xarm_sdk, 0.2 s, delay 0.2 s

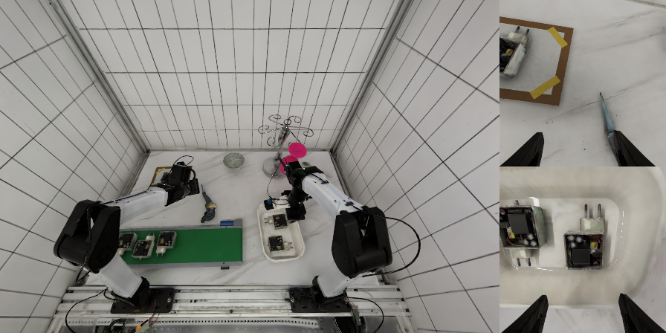R 287 -225 100, -3 10 -99, 100 10 -2, 73. L 431 221 82, 64 7 -76, 17 -98 5, 65. Camera -54 -65 800, 65 0 -76, 0 -100 0
right.set_servo_cartesian([287.3, -225.2, 100.3, -178.8, -5.9, 95.4])
right.set_gripper_position(663)
left.set_servo_cartesian([430.6, 221.0, 81.7, 176.2, -40.0, 12.5])
left.set_gripper_position(593)

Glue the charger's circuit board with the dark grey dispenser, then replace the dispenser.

right.set_servo_cartesian([287.4, -225.1, 100.4, -178.8, -5.9, 95.4])
right.set_gripper_position(655)
left.set_servo_cartesian([404.1, 174.9, 92.3, 178.9, -31.3, 23.5])
left.set_gripper_position(505)
